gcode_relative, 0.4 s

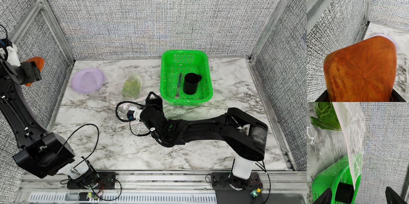R 307 45 170, 96 15 -25, 25 3 97, 68. L 300 503 359, 69 25 -68, 33 -94 0, 68. Camera -174 17 863, 56 3 -83, 1 -100 -3

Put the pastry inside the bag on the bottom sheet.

T1 G91 G1 X-14.0 Y-6.3 Z-23.5 A12.8 B8.6 C-3.8 S59.2
T2 G91 G1 X0.0 Y0.0 Z0.0 A0.0 B0.0 C0.0 S62.0
